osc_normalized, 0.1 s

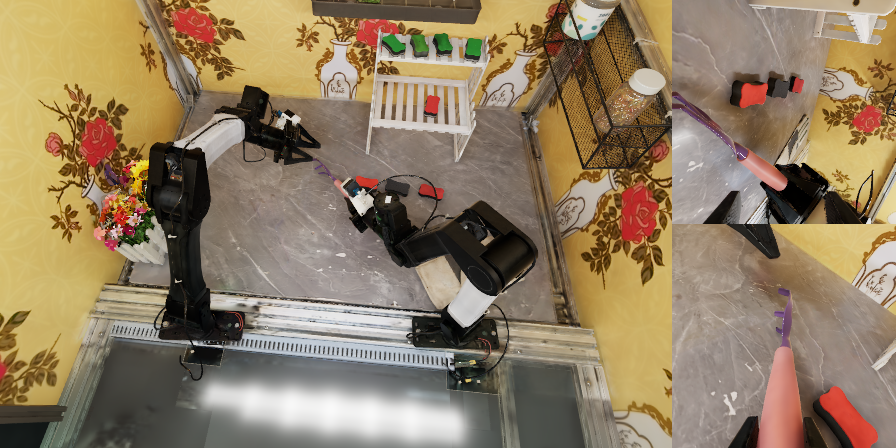R 331 -54 91, 76 54 -35, 64 -72 28, 24. L 436 56 148, 1 -89 -46, 12 -45 88, 50. Camera -171 -36 897, 46 2 -89, 3 -100 -1

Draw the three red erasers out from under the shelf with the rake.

[-0.012, -0.009, -0.086, -0.026, 0.027, 0.003, 0.59, 0.000, 0.000, 0.000, 0.000, 0.000, 0.000, -0.09]
